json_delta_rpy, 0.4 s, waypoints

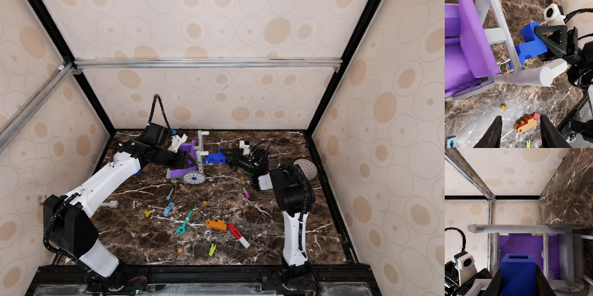R 468 -68 151, 49 87 1, 0 1 -100, 30. L 360 63 221, 28 -63 -73, -31 -78 55, 41. Camera -109 -58 888, 64 -1 -77, 0 -100 1

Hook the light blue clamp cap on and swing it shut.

{"right": {"position": {"x": 0.2, "y": 25.8, "z": -0.8}, "rotation": {"roll": -0.5, "pitch": 0.0, "yaw": -0.4}, "grip": 0.25}, "left": {"position": {"x": 0.1, "y": -0.1, "z": 0.4}, "rotation": {"roll": 0.0, "pitch": -0.2, "yaw": -0.1}}}
